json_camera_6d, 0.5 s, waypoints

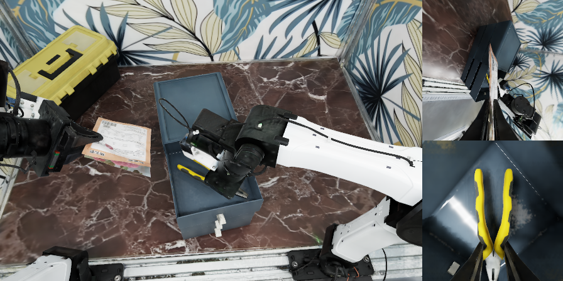R 23 91 646, -19 40 90, 54 -72 43, 34. L -206 -2 506, 53 2 85, 50 -82 -29, 6. Camera 777, 0 -55 -83
{"right": {"position": [0.023, 0.091, 0.646], "rotation": [-0.821, -0.565, 0.077, 0.538, -0.723, 0.432], "gripper": 0.034}, "left": {"position": [-0.206, -0.002, 0.506], "rotation": [-0.684, -0.579, 0.445, 0.500, -0.815, -0.292], "gripper": 0.006}}

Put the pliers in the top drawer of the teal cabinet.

{"right": {"position": [0.018, 0.103, 0.659], "rotation": [-0.814, -0.577, 0.069, 0.539, -0.706, 0.460], "gripper": 0.049}, "left": {"position": [-0.206, -0.002, 0.506], "rotation": [-0.683, -0.580, 0.445, 0.500, -0.815, -0.293], "gripper": 0.000}}
